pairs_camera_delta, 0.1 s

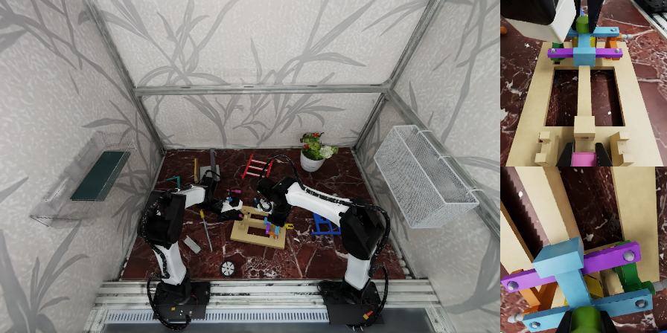R 117 229 849, 3 64 77, 46 -69 56, 20. L -44 216 881, 86 43 27, -18 76 -63, 16. Camera 888, -1 -64 -77

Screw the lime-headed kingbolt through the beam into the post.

R: position x=+0 y=+0 z=+1 rotation rx=+0.1 ry=+4.6 rz=+5.6 grip=-13 | L: position x=+0 y=+0 z=+0 rotation rx=+0.1 ry=+0.0 rz=+0.0 grip=-7
